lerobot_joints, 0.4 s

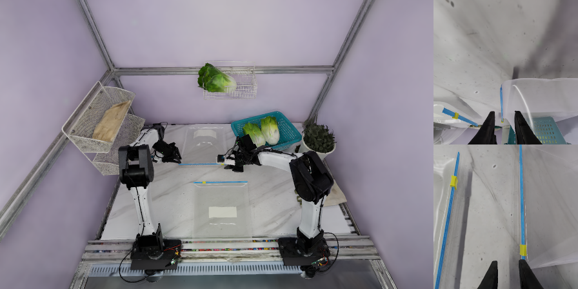R joints 31 111 73 -17 -24 -59, 370 1 75, 23 62 -75, 95 2 30, 22. L joints 4 123 98 -64 29 -86, 417 254 64, 2 -48 -88, 100 0 3, 21. Camera -162 52 874, 65 0 -76, -1 -100 -1
{"right_j1.pos": 30.9, "right_j2.pos": 110.7, "right_j3.pos": 72.8, "right_j4.pos": -17.2, "right_j5.pos": -24.0, "right_j6.pos": -59.0, "right_grip.pos": 23, "left_j1.pos": 4.3, "left_j2.pos": 123.2, "left_j3.pos": 97.6, "left_j4.pos": -64.0, "left_j5.pos": 28.6, "left_j6.pos": -86.1, "left_grip.pos": 22}

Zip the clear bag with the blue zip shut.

{"right_j1.pos": 36.7, "right_j2.pos": 108.6, "right_j3.pos": 78.1, "right_j4.pos": -27.6, "right_j5.pos": -24.2, "right_j6.pos": -50.0, "right_grip.pos": 22, "left_j1.pos": -1.4, "left_j2.pos": 111.5, "left_j3.pos": 84.5, "left_j4.pos": -62.3, "left_j5.pos": 22.6, "left_j6.pos": -92.5, "left_grip.pos": 22}
